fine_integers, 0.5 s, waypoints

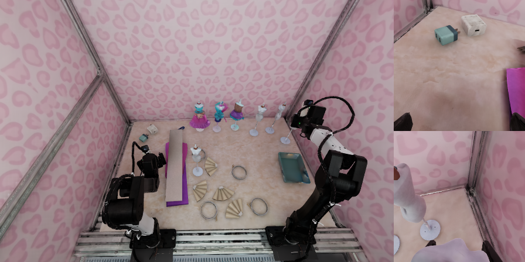R 526 -468 204, 81 -23 -54, -27 -96 0, 42. L 385 358 74, 84 26 -47, 34 -94 8, 93. Camera -105 90 878, 64 1 -77, -2 -100 -2
52551,-46803,20446,26177,-3667,14393,4247,38528,35810,7382,-25479,-5038,-15597,9320

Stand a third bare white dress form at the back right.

53821,-47617,19687,25402,-3830,15270,3774,38528,35811,7382,-25468,-5032,-15607,9320
